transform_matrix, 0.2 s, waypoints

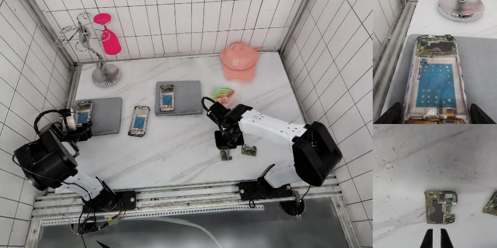R 174 -169 64, 1 -1 -100, 0 -100 1, 7. L 334 452 52, 86 1 -52, 3 -100 3, 73. Camera -161 7 901, 47 -2 -88, -8 -100 -1
right matrix: 1.000 -0.004 0.005 0.174 -0.004 -1.000 -0.010 -0.169 0.005 0.010 -1.000 0.064; gripper: 0.007
left matrix: 0.517 0.030 0.855 0.334 0.044 -0.999 0.008 0.452 0.855 0.033 -0.518 0.052; gripper: 0.073

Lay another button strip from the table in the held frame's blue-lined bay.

right matrix: 1.000 0.012 0.007 0.177 0.012 -1.000 -0.019 -0.173 0.007 0.019 -1.000 0.056
left matrix: 0.481 -0.022 0.876 0.343 0.008 -1.000 -0.029 0.452 0.877 0.021 -0.481 0.050; gripper: 0.032
